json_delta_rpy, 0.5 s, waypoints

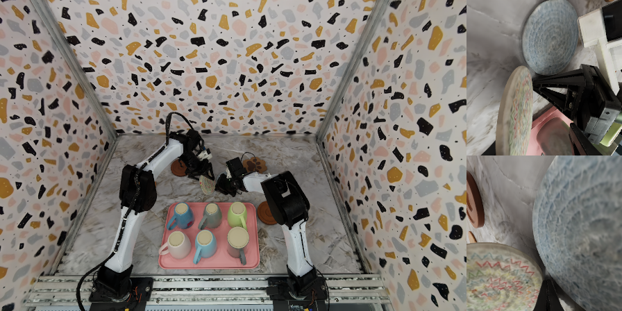R 402 -7 12, 25 62 -74, -19 -72 -67, 0. L 409 35 84, -18 -51 -84, -22 -81 54, 56. Camera -137 -56 886, 65 -2 -76, -1 -100 2

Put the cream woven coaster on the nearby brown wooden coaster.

{"right": {"position": {"x": -2.4, "y": -0.8, "z": -6.0}, "rotation": {"roll": -1.8, "pitch": 0.9, "yaw": -0.5}}, "left": {"position": {"x": 6.2, "y": 19.9, "z": 0.0}, "rotation": {"roll": 0.0, "pitch": -1.7, "yaw": 1.0}, "grip": 0.60}}
